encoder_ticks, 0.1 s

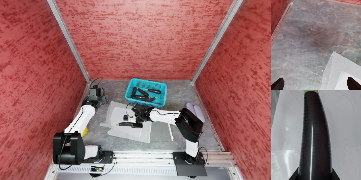R joints 53 110 70 -26 -17 -33, 219 71 50, 1 47 -88, 100 0 2, 36. L joints 0 76 53 -25 -11 -11, 366 333 173, 66 19 -73, 26 -96 -1, 91. Camera -116 49 880, 64 1 -77, 1 -100 0
2654,3300,2842,1756,1852,1675,36,2048,2908,2657,1760,1928,1919,91

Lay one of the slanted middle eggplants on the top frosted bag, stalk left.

2657,3314,2832,1781,1867,1686,0,2048,2908,2657,1760,1928,1919,91
